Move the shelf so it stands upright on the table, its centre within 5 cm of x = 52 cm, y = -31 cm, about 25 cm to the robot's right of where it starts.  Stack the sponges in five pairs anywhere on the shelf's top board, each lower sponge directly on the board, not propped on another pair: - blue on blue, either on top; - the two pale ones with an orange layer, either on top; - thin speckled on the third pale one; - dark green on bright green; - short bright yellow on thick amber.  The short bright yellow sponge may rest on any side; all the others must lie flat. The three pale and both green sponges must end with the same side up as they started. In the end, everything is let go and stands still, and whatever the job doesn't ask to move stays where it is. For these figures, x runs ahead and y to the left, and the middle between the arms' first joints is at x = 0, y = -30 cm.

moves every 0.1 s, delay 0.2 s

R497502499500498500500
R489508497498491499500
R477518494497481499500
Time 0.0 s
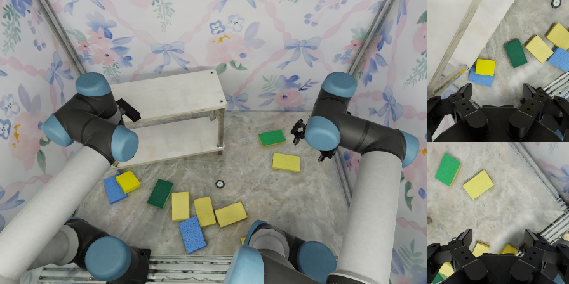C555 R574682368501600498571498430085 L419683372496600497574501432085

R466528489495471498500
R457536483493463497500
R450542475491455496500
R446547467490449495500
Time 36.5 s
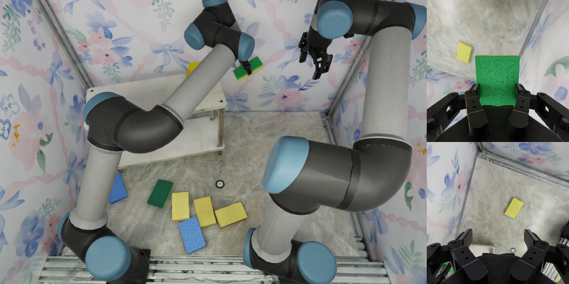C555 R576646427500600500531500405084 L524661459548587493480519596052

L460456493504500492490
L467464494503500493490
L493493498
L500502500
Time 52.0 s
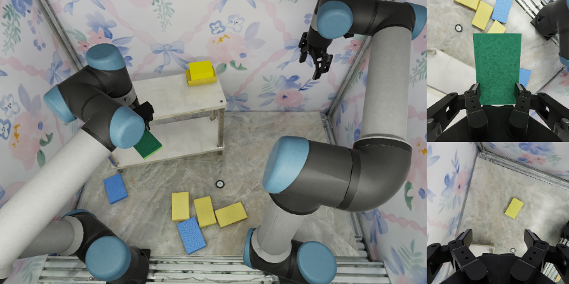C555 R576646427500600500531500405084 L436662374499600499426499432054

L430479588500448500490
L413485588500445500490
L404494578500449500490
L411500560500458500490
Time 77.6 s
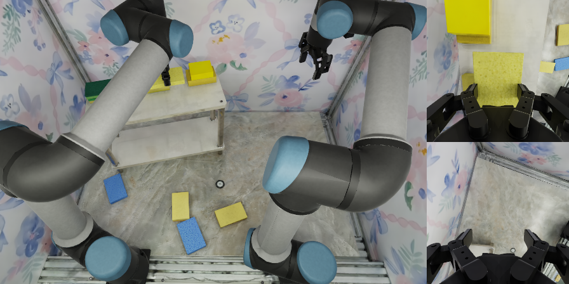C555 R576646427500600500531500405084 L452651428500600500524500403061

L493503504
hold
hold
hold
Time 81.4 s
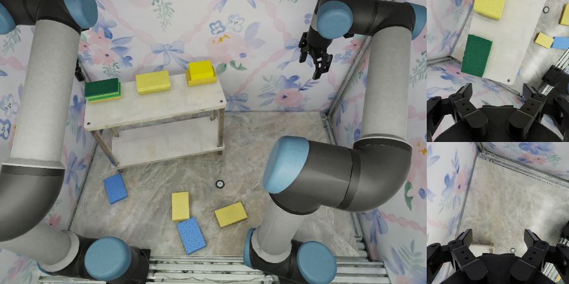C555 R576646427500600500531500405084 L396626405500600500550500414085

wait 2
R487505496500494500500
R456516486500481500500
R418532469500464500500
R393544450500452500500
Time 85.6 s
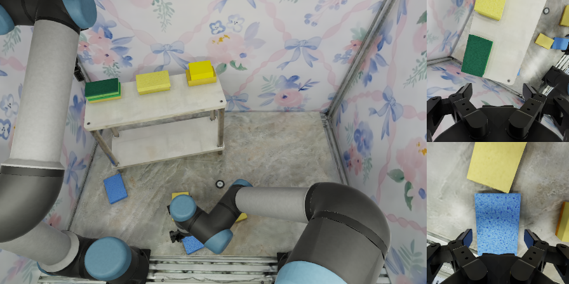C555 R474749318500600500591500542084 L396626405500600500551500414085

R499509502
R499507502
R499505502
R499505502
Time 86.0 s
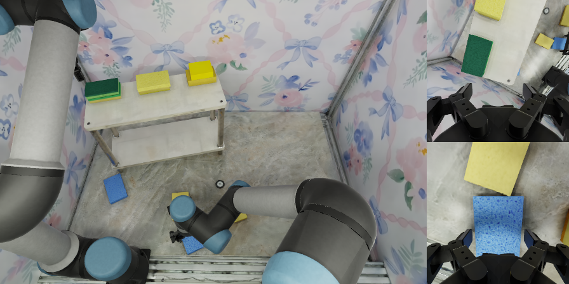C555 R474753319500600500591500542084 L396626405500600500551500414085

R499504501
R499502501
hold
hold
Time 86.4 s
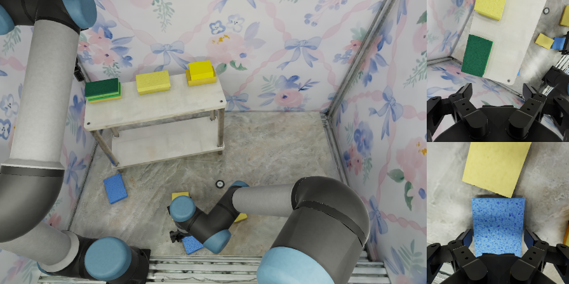C555 R473754319500600500591500542084 L396626405500600500551500414085

R500501501500500500468
R500501501500500500468
R500501500500500500469
R500500500500500500483
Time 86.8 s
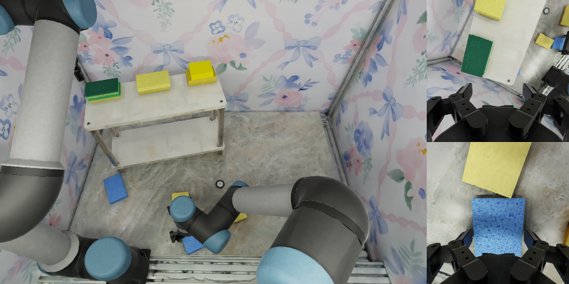C555 R473754319500600500591500542077 L396626405500600500551500414085

R500500500500500500489
R500500500500500499489
R500500500500500500489
hold
R500494500
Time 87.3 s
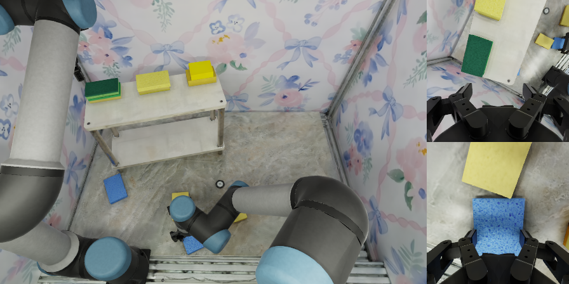C555 R473754319500600500591500542064 L396626405500600500551500414085

R500488500
R500484500
R500483500
R499488501
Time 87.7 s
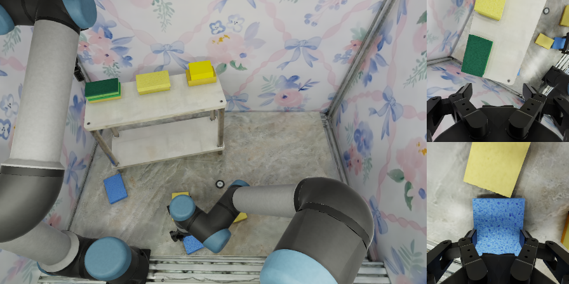C555 R473752319500600500591500542064 L396626405500600500551500414085

R499493501
R499498501
hold
hold
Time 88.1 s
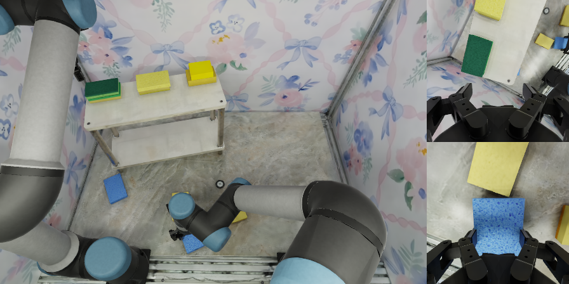C555 R473749319500600500591500542064 L396626405500600500551500414085

R498497503501499500490
R495493508501497500490
R490487516500494500490
R486480525500491500490
R482473534500488500490
R481466540500485500490
R480459546500483500490
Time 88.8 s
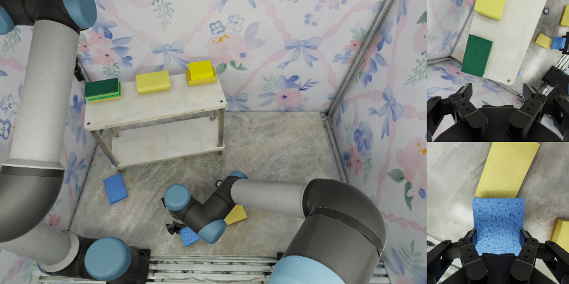C555 R470743326500600500587500549064 L396626405500600500551500414085

R482453549500481500490
R484447553500480500490
R489442553500479500490
R493437554500478500490
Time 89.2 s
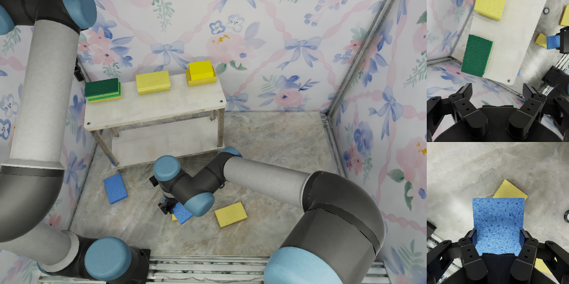C555 R463728342500600500574500567064 L396626405500600500551500414085

R498435551500478500490
R502432549500478500490
R506433545500478500490
R510433541500479500490
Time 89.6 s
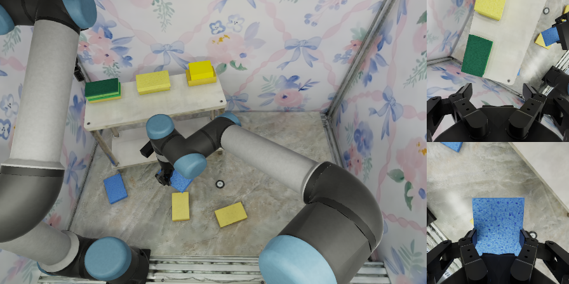C555 R461705361500600500553500585064 L396626405500600500551500414085

R513438535500480500490
R515442530500482500490
R516448524500483500490
R515454519500486500490
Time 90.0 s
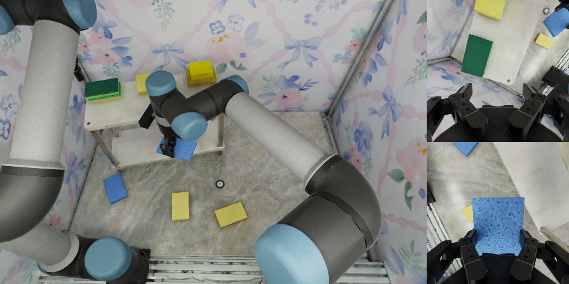C555 R465681376500600500529500596064 L396626405500600500551500414085

R513463514500488500490
R510472510500492500490
R507484506500495500490
R503493503
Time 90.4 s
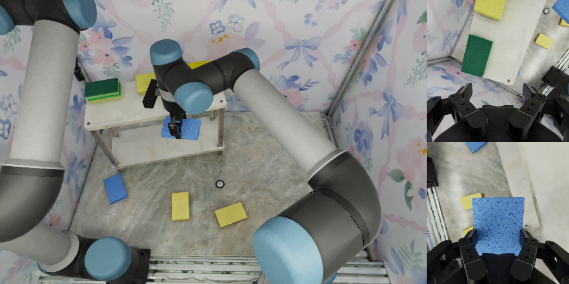C555 R470665382500600500512500599064 L396626405500600500551500414085

hold
hold
hold
hold
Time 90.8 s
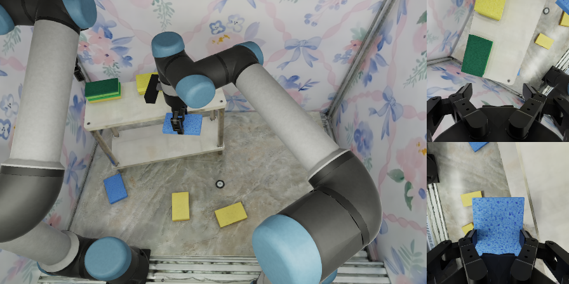C555 R471662383500600500509500600064 L396626405500600500551500414085

R498499510500497500490
R494497533500491500490
R490496560500483500490
R489497577500479500490
R492501574500479500490
R496504554500485500490
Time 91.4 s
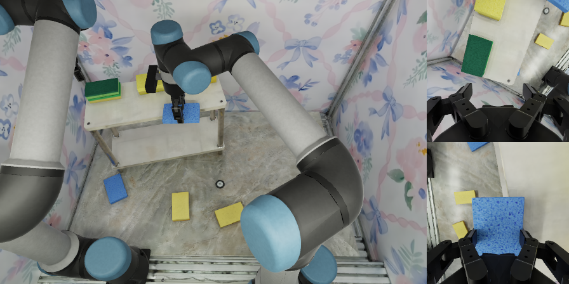C555 R469660397500600500495500600064 L396626405500600500551500414085

R499503526499493500490
R499502507
hold
hold
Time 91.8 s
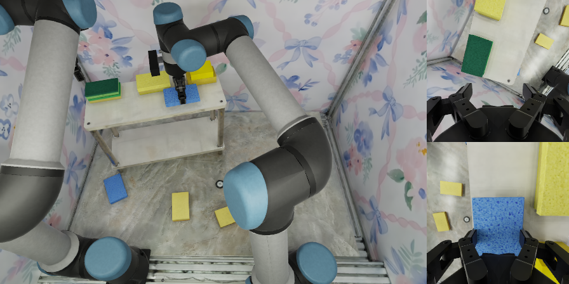C555 R468661414500600500478500598064 L396626405500600500551500414085

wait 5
R500503500
R500506500
R500509499
R500508499
R500508499
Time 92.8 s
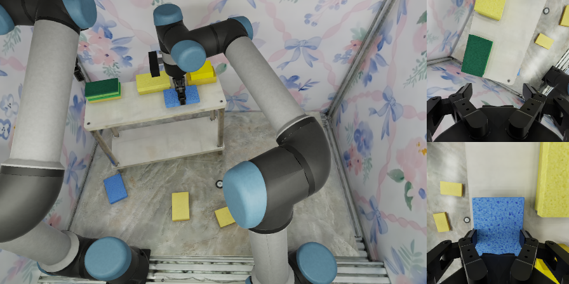C555 R468663414500600499479501598064 L396626405500600500551500414085

R500507499
R501505498501499500490
R501503498
R501502498
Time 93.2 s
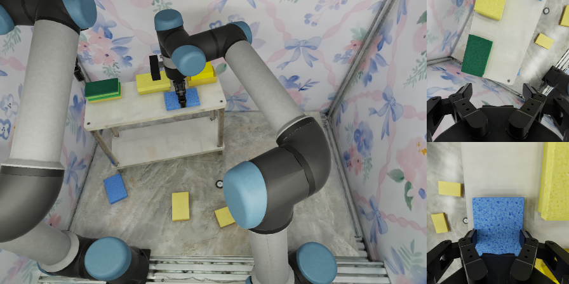C555 R468666415500600499479501598064 L396626405500600500551500414085

R500502498500500500515
R501501498500500500515
R501500498500500500515
R501500499500500500507
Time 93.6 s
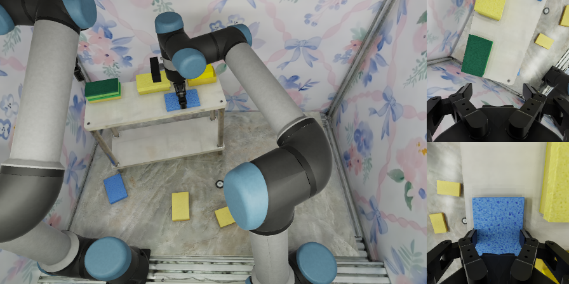C555 R468667415500600500478500598068 L396626405500600500551500414085

hold
R500499499
R500493499500500500506
R500487499500500500506
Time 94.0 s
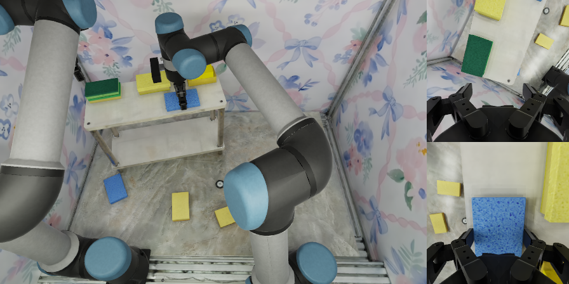C555 R468668414500600500478500598078 L396626405500600500551500414085

R500483500500500500506
R500484500
R500491500
R500497500
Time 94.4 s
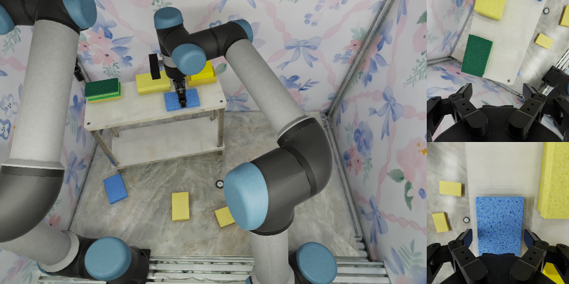C555 R468663414500600500478500598084 L396626405500600500551500414085

hold
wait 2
R496500495501497500500
R489499480502488499500
R479497459504475499500
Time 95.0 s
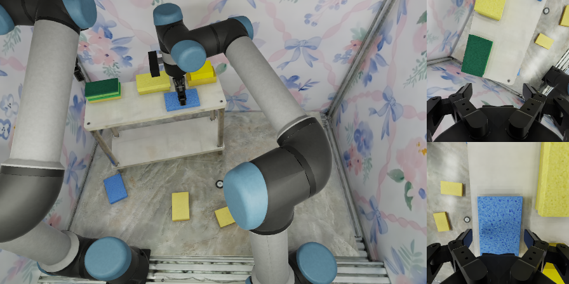C555 R468661414500600500478500598084 L396626405500600500551500414085

R473496441505464499500
R472496429506458500500
R475497425506457499500
R481498429506459499500
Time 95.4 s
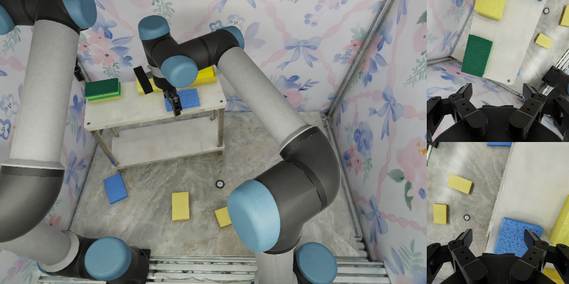C555 R460661399500600504448496585084 L396626405500600500551500414085

R487498442506467498500
R494499461504478499500
R498499482502490499500
R500499495
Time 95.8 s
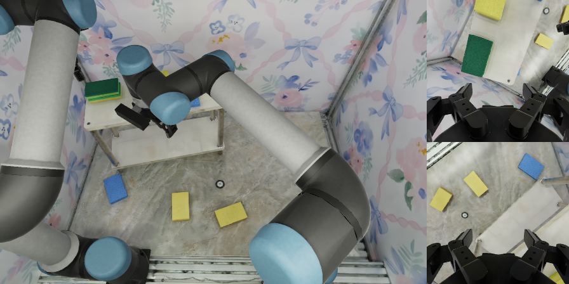C555 R453661375498599511414493551084 L396626405500600500551500414085

hold
hold
hold
hold
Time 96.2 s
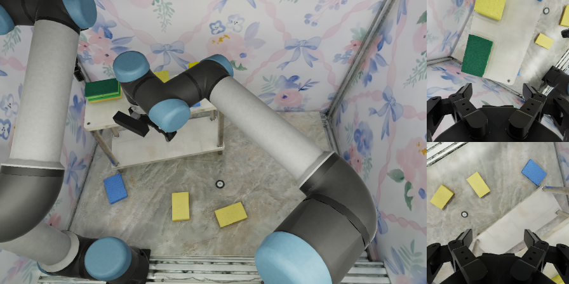C555 R452661372498599511412493546084 L396626405500600500551500414085

R495504502501498500500
R479519508502492500500
R456541514503483499500
R434565516504475498500
R420584513505469498500
R412599506506465498500
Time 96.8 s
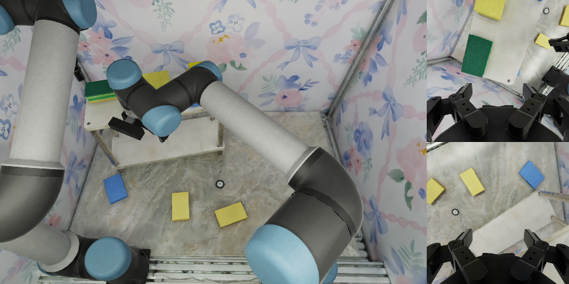C555 R442670376497599514406492534084 L396626405500600500551500414085

R412609497506463497500
R418613487507463496500
R429610479507466496500
R443598475506471497500
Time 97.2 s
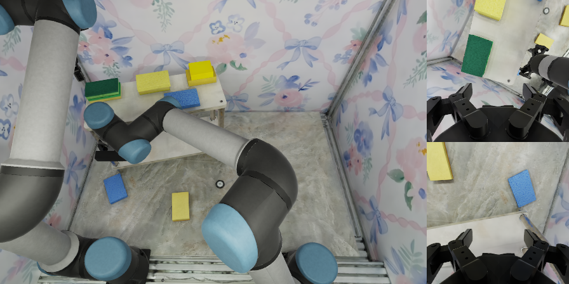C555 R411705377492598519401494490084 L396626405500600500551500414085

R459578477504477498500
R476550484503485498500
R490523493501493499500
R498507498
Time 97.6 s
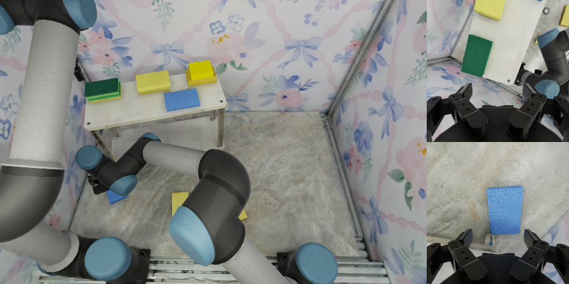C555 R391738369488597522410499456084 L396626405500600500551500414085

R500502501
R500502501
R500502500
R500502500
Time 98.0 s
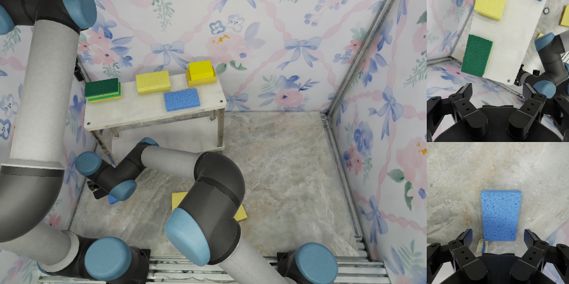C555 R390741368488597522412500453084 L396626405500600500551500414085

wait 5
R501503496
R501505491
R501509491
R500511494
R499513499
R499514500
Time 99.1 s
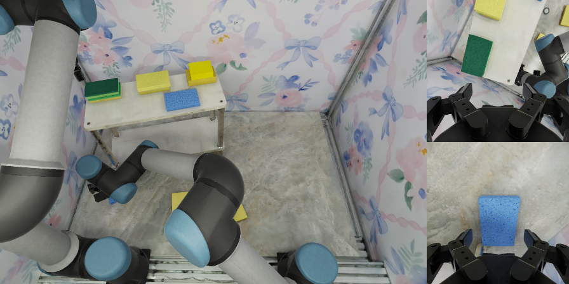C555 R390744366488597522412500453084 L396626405500600500551500414085

R500509500
R500509501
R499510502
R499510502
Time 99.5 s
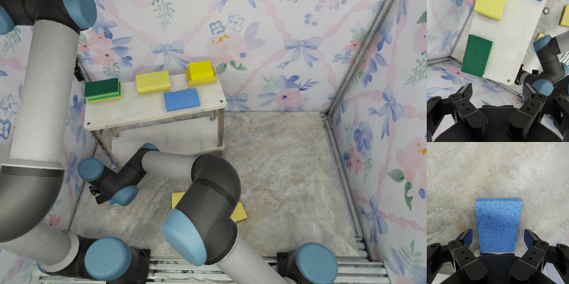C555 R389748366488597522412500453084 L396626405500600500551500414085

R499508502
R500507502
R500507502
R500505502
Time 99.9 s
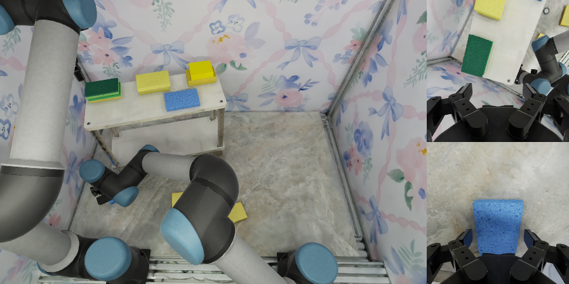C555 R389751367488597522412500453084 L396626405500600500551500414085

R500505501
R499504501
R499502501
hold
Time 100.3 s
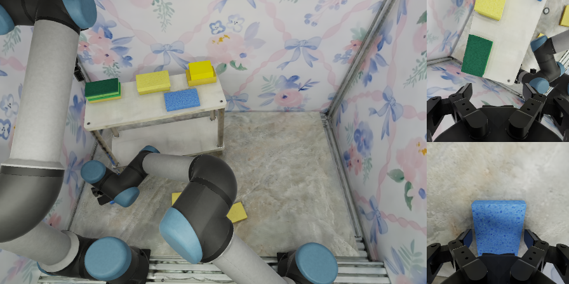C555 R389753367488597522412500453084 L396626405500600500551500414085

hold
R500500500501501500466
R500500500501501500466
R500500500500501500467
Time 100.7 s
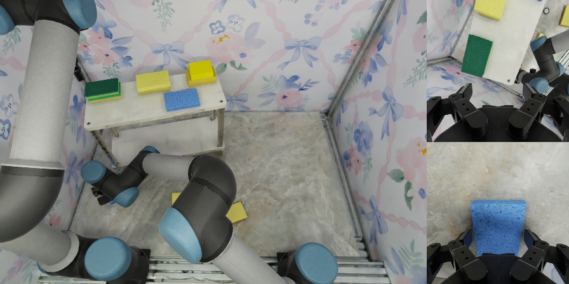C555 R389754367488597522412500453084 L396626405500600500551500414085

R501501500500500500482
R501500499500500500490
R501499499500500500490
R501500499500500499490
